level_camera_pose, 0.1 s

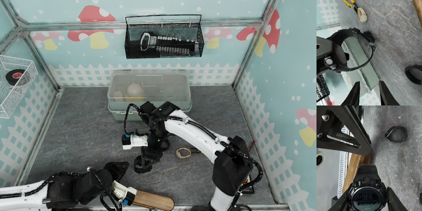R -53 694 287, -40 84 -36, -9 36 93, 53. L -132 712 264, 50 57 65, -48 81 -34, 30. Camera 886, 0 78 62, 100 0 0
R487674322460584464491536593053 L467678316550557565452581466030

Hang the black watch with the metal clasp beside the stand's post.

R492671312466586462477532592047 L464681314555569547453572448039
